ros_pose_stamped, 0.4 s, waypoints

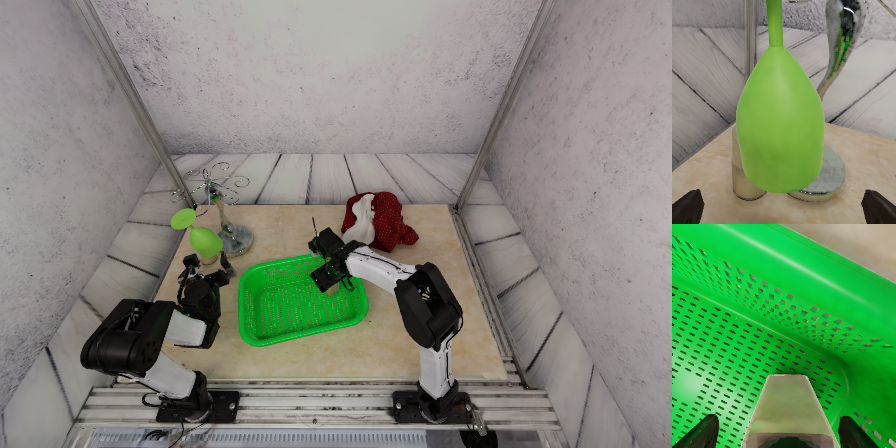R 349 -26 81, 31 25 -92, 63 -78 0, 76. L 365 346 151, 95 32 -3, 33 -94 12, 95. Camera -139 -59 888, 67 1 -75, 0 -100 -1
right_pose: {position: {x: 0.3493, y: -0.0260, z: 0.0811}, orientation: {x: -0.924, y: -0.325, z: -0.189, w: 0.067}}
right_gripper: {position: 0.0760}
left_pose: {position: {x: 0.3654, y: 0.3462, z: 0.1514}, orientation: {x: -0.700, y: -0.162, z: -0.692, w: 0.071}}
left_gripper: {position: 0.0948}

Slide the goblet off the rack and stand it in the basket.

right_pose: {position: {x: 0.3275, y: -0.0415, z: 0.1830}, orientation: {x: -0.927, y: -0.293, z: -0.199, w: 0.120}}
right_gripper: {position: 0.0755}
left_pose: {position: {x: 0.3654, y: 0.3462, z: 0.1516}, orientation: {x: -0.700, y: -0.162, z: -0.692, w: 0.071}}
left_gripper: {position: 0.0958}
